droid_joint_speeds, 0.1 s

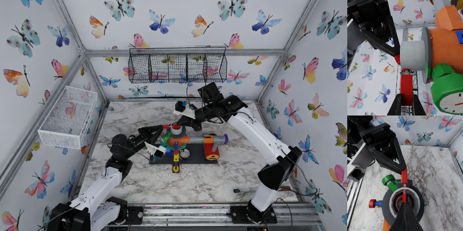R joints 36 103 113 -60 -37 -43, 301 33 316, 6 79 -61, 100 -1 8, 2. L joints -16 60 28 38 36 90, 294 119 290, 61 -79 8, 10 -2 -99, 16. Camera -114 60 881, 63 0 -77, -1 -100 0

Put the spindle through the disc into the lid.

[0.00, 0.01, 0.03, -0.06, -0.03, 0.04, 0.82, 0.00, 0.00, 0.00, 0.00, 0.00, 0.00, 1.00]
